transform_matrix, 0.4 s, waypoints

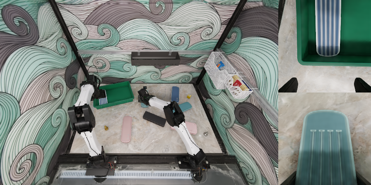R 543 7 19, 70 2 -72, 2 -100 -1, 74. L 434 391 159, 30 10 -95, 30 -95 -1, 82. Camera -128 50 895, 65 1 -76, 1 -100 -1
right matrix: 0.716 0.021 0.698 0.543 0.008 -1.000 0.023 0.007 0.698 -0.011 -0.716 0.019; gripper: 0.074
left matrix: 0.906 0.302 0.297 0.434 0.285 -0.953 0.101 0.391 0.313 -0.007 -0.950 0.159; gripper: 0.082

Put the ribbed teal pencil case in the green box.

right matrix: 0.714 0.013 0.700 0.542 0.005 -1.000 0.013 0.007 0.700 -0.006 -0.714 0.014; gripper: 0.033
left matrix: 0.905 0.305 0.297 0.434 0.288 -0.952 0.101 0.391 0.314 -0.006 -0.950 0.159
